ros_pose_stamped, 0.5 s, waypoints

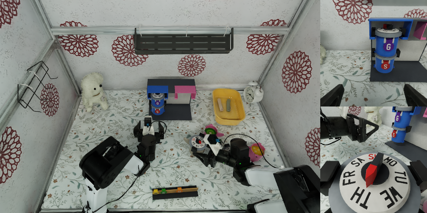R 281 -121 108, 51 80 -32, 83 -55 -3, 68. L 408 106 129, 99 -1 -11, -1 -100 0, 87. Camera -124 62 897, 64 -1 -77, -2 -100 0
right_pose: {position: {x: 0.2806, y: -0.1210, z: 0.1084}, orientation: {x: -0.720, y: -0.375, z: -0.508, w: 0.289}}
right_gripper: {position: 0.0676}
left_pose: {position: {x: 0.4084, y: 0.1057, z: 0.1285}, orientation: {x: 0.744, y: -0.004, z: 0.669, w: 0.002}}
left_gripper: {position: 0.0872}

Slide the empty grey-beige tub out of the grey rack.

right_pose: {position: {x: 0.2725, y: -0.0918, z: 0.0242}, orientation: {x: -0.606, y: -0.529, z: -0.430, w: 0.408}}
right_gripper: {position: 0.0270}
left_pose: {position: {x: 0.4084, y: 0.1056, z: 0.1285}, orientation: {x: 0.744, y: -0.004, z: 0.668, w: 0.002}}
left_gripper: {position: 0.0881}
